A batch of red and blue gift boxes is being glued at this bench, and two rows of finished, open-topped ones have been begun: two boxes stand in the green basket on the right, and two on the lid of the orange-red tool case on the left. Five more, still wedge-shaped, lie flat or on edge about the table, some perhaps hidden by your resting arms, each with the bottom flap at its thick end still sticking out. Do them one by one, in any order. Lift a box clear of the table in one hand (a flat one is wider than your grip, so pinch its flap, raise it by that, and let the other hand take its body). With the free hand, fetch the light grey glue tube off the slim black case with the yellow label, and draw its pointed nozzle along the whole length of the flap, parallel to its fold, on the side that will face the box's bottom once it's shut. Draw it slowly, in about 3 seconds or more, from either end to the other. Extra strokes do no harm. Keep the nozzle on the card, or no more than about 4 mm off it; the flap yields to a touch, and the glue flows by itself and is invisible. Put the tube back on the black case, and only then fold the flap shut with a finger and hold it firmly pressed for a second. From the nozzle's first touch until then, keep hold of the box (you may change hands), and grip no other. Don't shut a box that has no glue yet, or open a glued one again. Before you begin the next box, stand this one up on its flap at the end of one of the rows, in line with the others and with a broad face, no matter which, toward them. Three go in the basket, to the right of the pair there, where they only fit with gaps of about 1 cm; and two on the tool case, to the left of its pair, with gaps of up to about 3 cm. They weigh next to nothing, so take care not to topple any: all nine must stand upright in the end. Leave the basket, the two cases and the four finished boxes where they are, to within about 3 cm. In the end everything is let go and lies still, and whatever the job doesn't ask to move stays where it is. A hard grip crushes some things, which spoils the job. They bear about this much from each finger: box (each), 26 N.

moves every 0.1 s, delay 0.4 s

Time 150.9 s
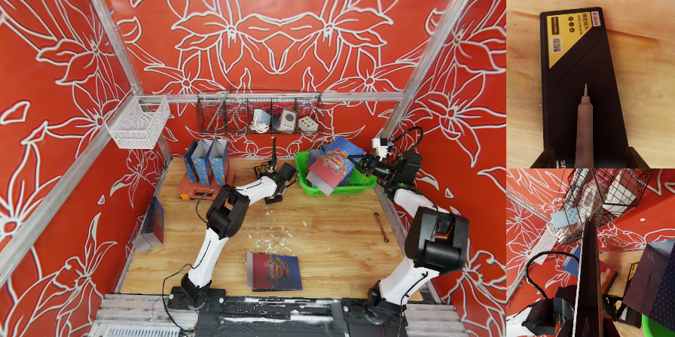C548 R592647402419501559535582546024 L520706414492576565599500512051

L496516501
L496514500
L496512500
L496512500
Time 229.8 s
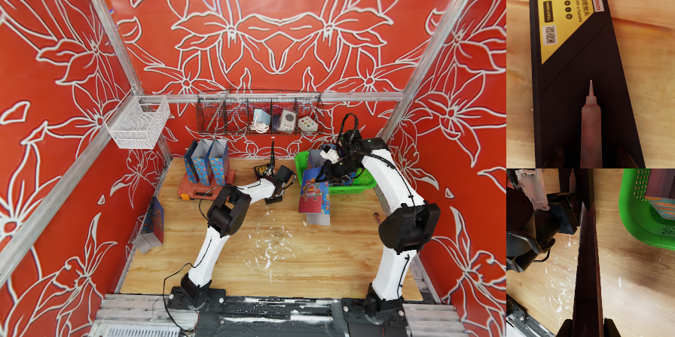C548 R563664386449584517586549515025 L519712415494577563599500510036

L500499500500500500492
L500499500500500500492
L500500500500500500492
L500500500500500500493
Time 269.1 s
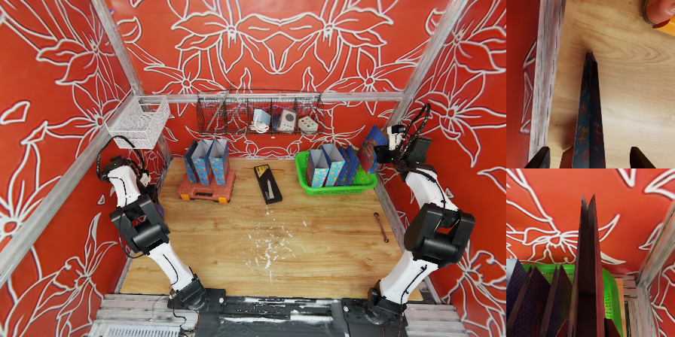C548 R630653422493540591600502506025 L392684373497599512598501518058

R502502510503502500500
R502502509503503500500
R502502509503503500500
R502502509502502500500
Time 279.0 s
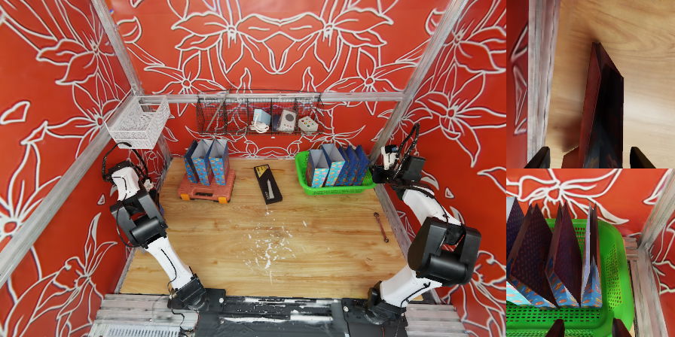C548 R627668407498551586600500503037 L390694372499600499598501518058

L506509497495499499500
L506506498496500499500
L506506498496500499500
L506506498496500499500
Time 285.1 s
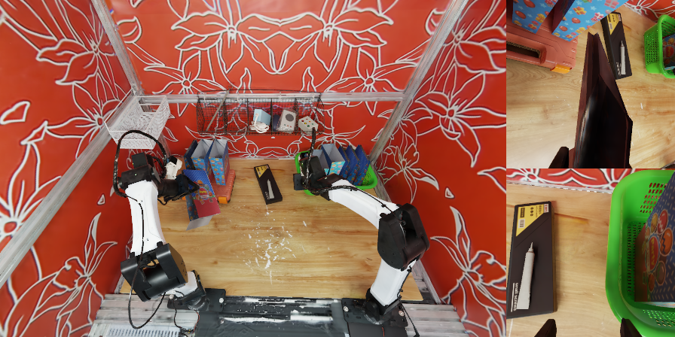C548 R546682403488571570599503514049 L448653371550570551582443498030

R478521500495502497500 L520477513514502487500
R479521502495503496500 L519479517514502486500
R471521507495503497500 L522481519515503485500
R478520502495502496500 L517480516514503488500
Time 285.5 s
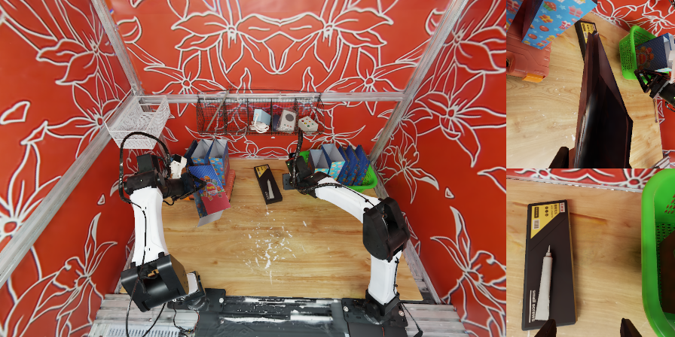C548 R537685406488572569599503514049 L454650372557561555576435494030

R479522500494502496500 L516481524516503485500
R479522501494502495500 L517483534519503482500
R483517502496502496500 L515491539518503481500
R492518496495502495500 L510491540518503483500
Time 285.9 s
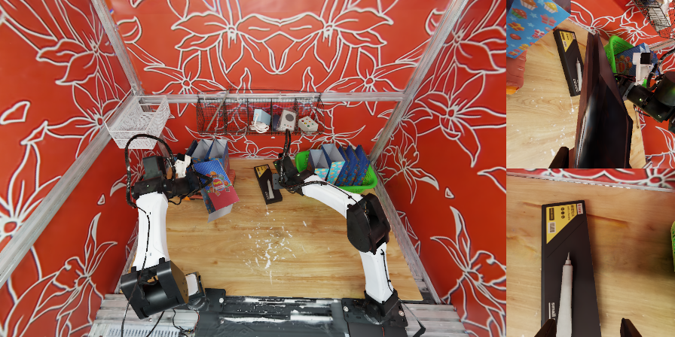C548 R527689410488573568599504514049 L460648375564550558567427489030

R502516491495502495500 L504487538518502486500
R505510494496503496500 L503485532517503489500
R505508495497503496500 L503483521515503493500
R504509495497502496500 L503483516514503495500
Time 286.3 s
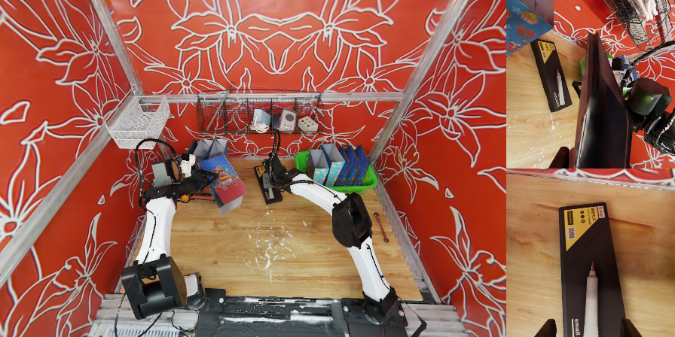C548 R517693412487574566599504515049 L465652384571533562552416484030

R505510494497502496500 L502486512513503496500
R505511494497502496500 L502492511510503496500
R505511494497502496500 L502495510509503497500
R505511494497502496500 L502494509508503498500
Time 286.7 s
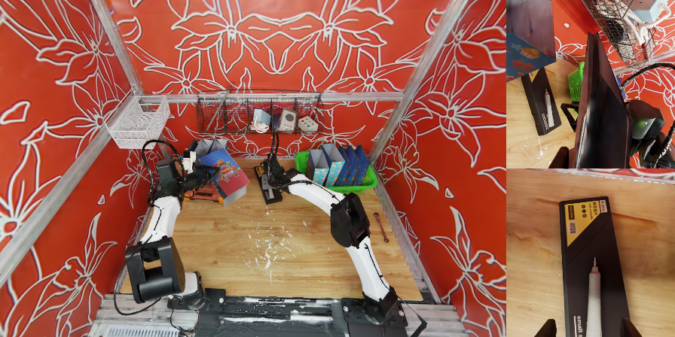C548 R517693413488575565599504514049 L465652392573522564545413479030

R504510494497501496500 L502494508509503498500
R503507495498501497500 L502494507508502498500
R502504497 L502495505508502499500
L502493503507502500500
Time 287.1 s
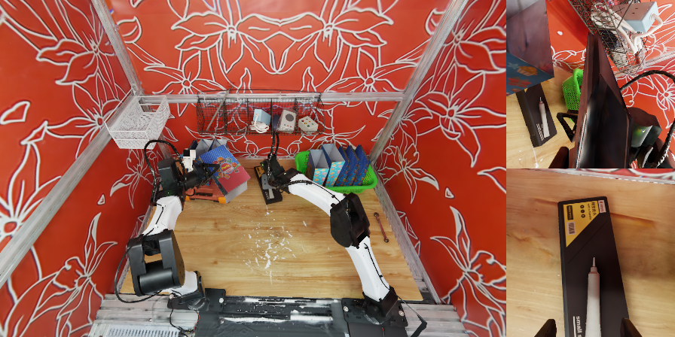C548 R518694412490575565599502513049 L464652396574516565540412475030

L502493502507502500500
L502493501506503500500
L503494500506503501500
L503495500505503501500
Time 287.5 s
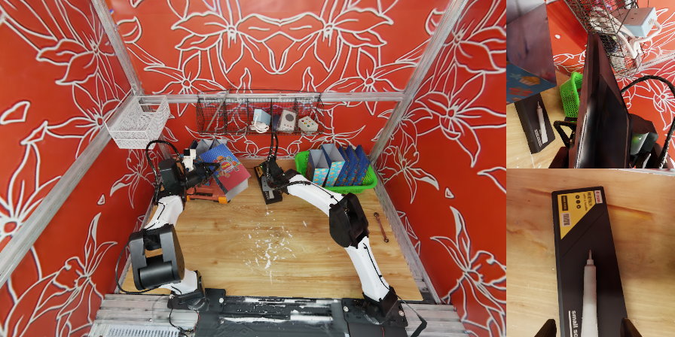C548 R519696411492577564599500512049 L464653398575513565538412473030

L502494500506502501500
L502495500505502501500
L501497500504501501500
hold
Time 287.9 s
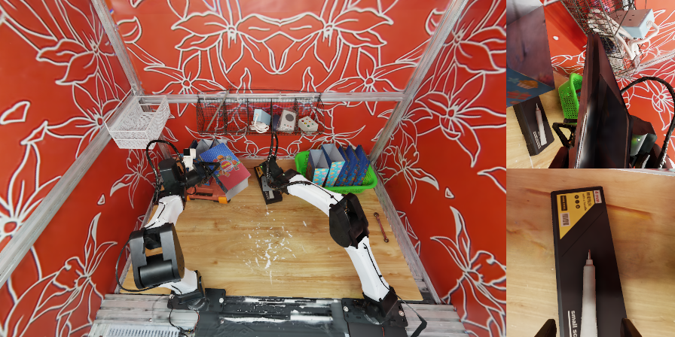C548 R519696411492577564599500512049 L465652398575512565538412472030

hold
hold
hold
hold
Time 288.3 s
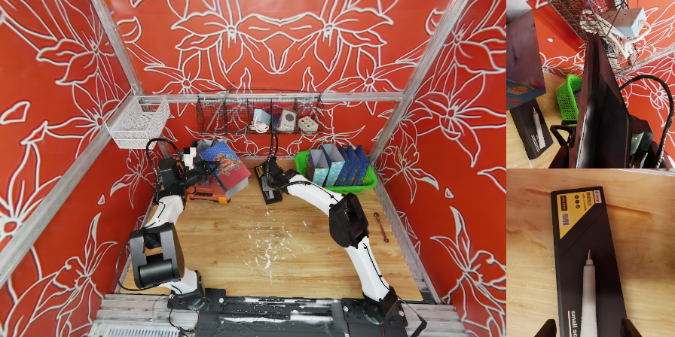C548 R519696411492577564599500512049 L465651398576509564538413468030

hold
hold
R499505504
R498512507
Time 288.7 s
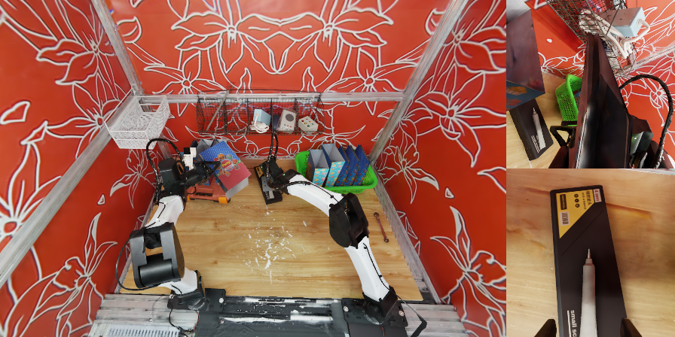C548 R519696411493577564599500512049 L465651398576509564538413467030

R497521511
R497524513
R496521514
R496510512
R496504511502499503500
R496501510503499503500
R496502509502499503500
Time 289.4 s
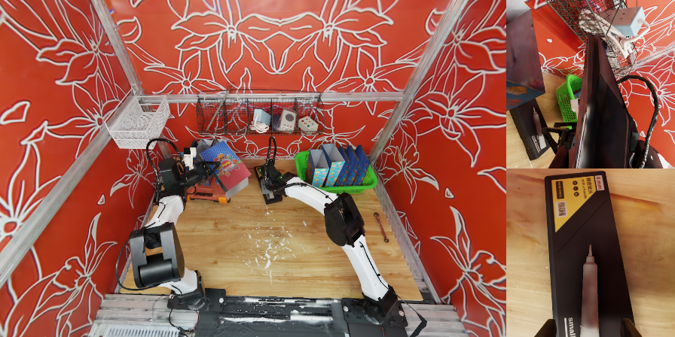C548 R518705412494578562599498512049 L465651398576509564538414467030

R496506508502498503500
R497508506
R498509505
R498510504
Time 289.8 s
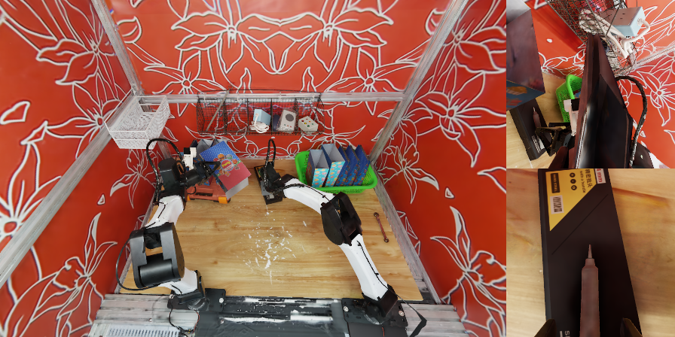C548 R518707414493577563599499511049 L465651398576509564538414467030

R498510504
R498507503
R498504503
R499502503
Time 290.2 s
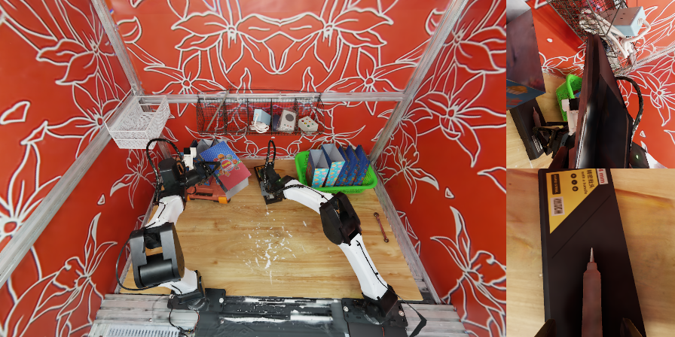C548 R517709414493577564599500512049 L465651398576509564538413467030

R499502503
R499502503
R499502502
R499502501
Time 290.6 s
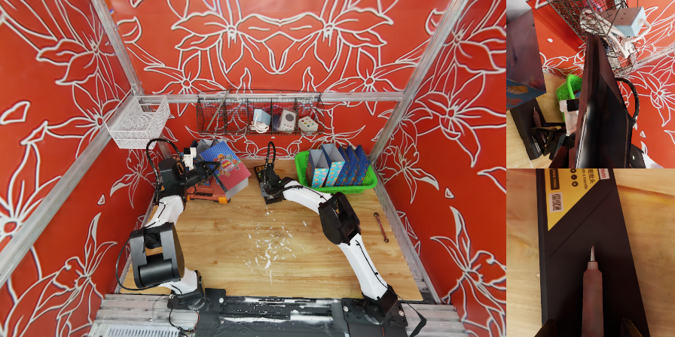C548 R517711415493577564599500512049 L465651398576509564538413468030

hold
hold
hold
R500499500500500500495
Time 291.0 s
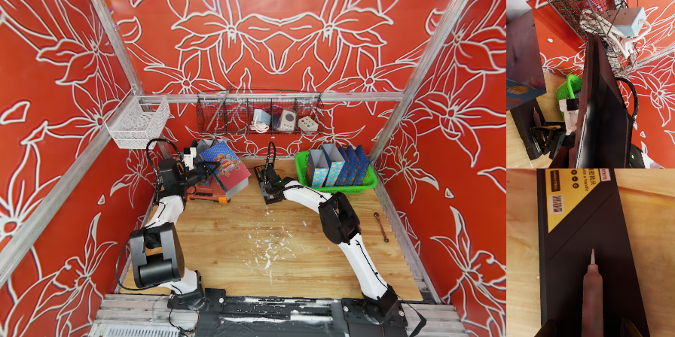C548 R517711415491577564599501513049 L465651398576509564538413468030

R500499500500501500495
R500499500500501499492
R500499500500501500492
R500499500500500500492
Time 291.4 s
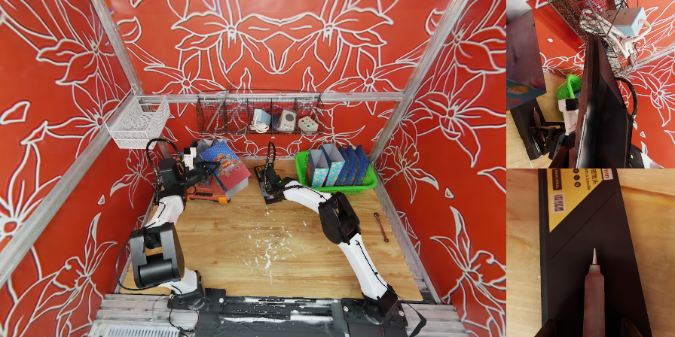C548 R517711415491577563599501513048 L465651398576509564538413468030

R500497500500500500492
R500497500500500500492
R500497500500500500492
R500497500500500500492
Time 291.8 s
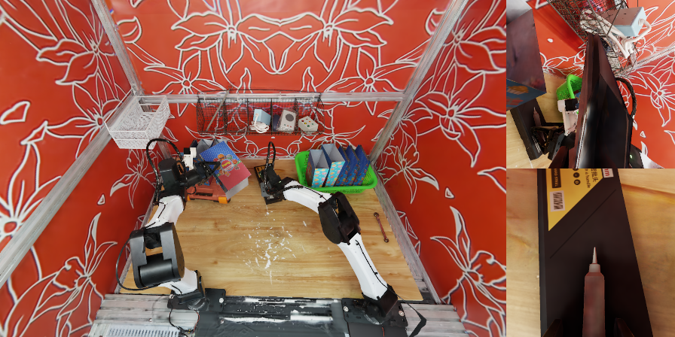C548 R517712415491577563599501513039 L465651398576509564538413468030

R500497501500500500492
R500497501500500500492
R500498501500500500492
R500500500500500500492
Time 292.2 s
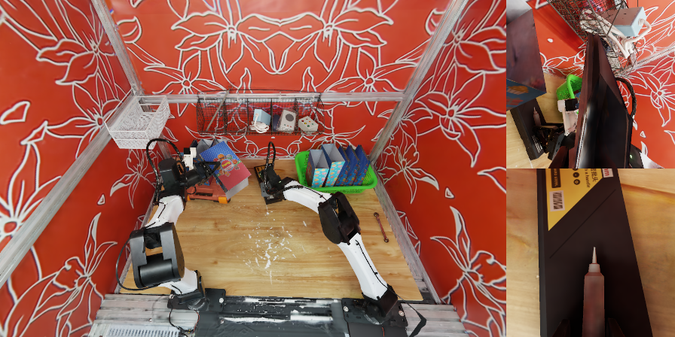C548 R517712415491577563599501513027 L465651398576509564538413468030

R500501500500500500493
R500501500500500500493
R500501500500500500495
R500501500500500500495
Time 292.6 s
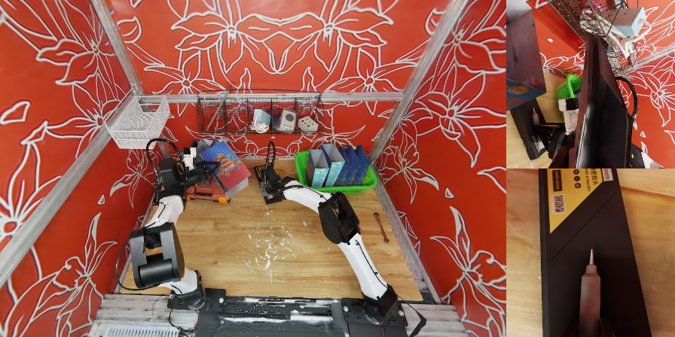C548 R517711415491577563599501513017 L465651398576509564538413468030

R500495500500500500506
R500490500
R500478498
R499466496501499501500
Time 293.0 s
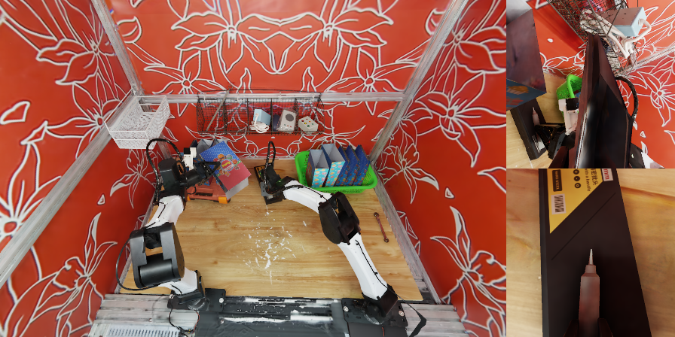C548 R517711415491577563599501513015 L465651398576509564538413468030

R497459485504496505500
R495452474507493508500
R492448464510490513500
R483444464514487517500
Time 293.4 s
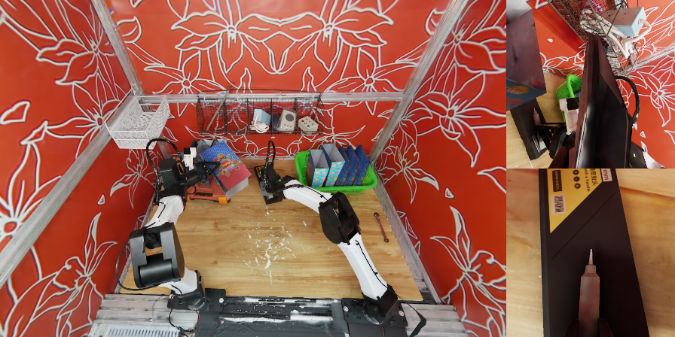C548 R517710415492578562599500513015 L465651398576509564538413468030

R477450469514486518500
R475455469515486518500
R477458468515486518500
R480461468514487517500
